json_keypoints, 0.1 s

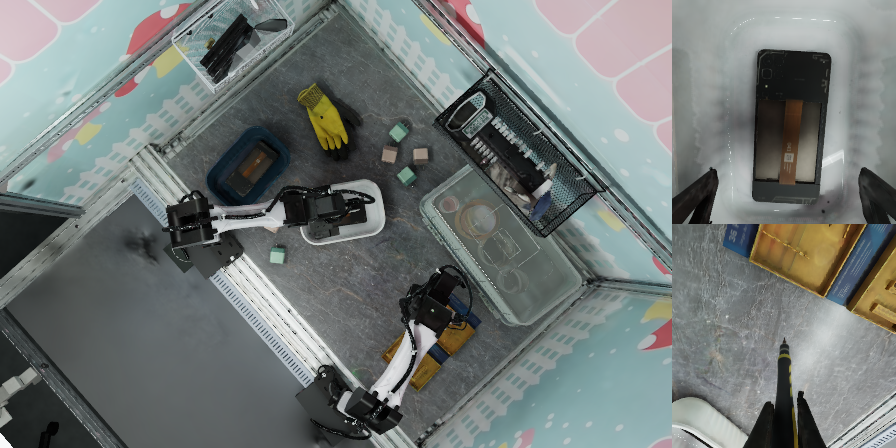R 323 -194 152, -2 0 -100, -84 -55 2, 15. L 305 138 76, 32 -18 -93, -46 -89 1, 93. Camera 247 42 1517, 3 4 -100, 78 -62 0
{"right": {"points": [325.9, -193.6, 272.1, 338.1, -184.3, 151.8, 308.7, -203.6, 152.4]}, "left": {"points": [266.3, 160.1, 188.0, 278.8, 87.9, 77.3, 331.0, 188.6, 75.6]}}

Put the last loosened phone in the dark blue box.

{"right": {"points": [325.9, -193.6, 272.0, 331.6, -188.5, 151.9, 314.9, -199.5, 152.3]}, "left": {"points": [268.5, 156.8, 183.1, 282.6, 83.1, 73.4, 336.6, 183.5, 72.2]}}
